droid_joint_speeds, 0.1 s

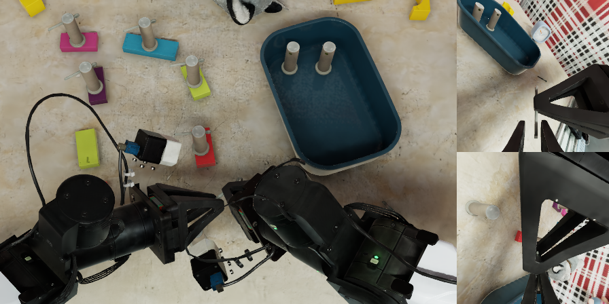R joints 59 73 42 -9 9 -79, 216 -4 147, 53 56 -64, 49 41 77, 3. L joints -43 66 17 27 22 -34, 202 26 137, 37 -87 -34, -58 -50 64, 15. Camera -2 0 853, 36 0 -93, 0 -100 0

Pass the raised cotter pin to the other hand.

[0.00, 0.00, 0.00, -0.01, 0.00, 0.00, 1.00, 0.01, 0.00, 0.00, 0.01, 0.01, 0.00, 0.84]
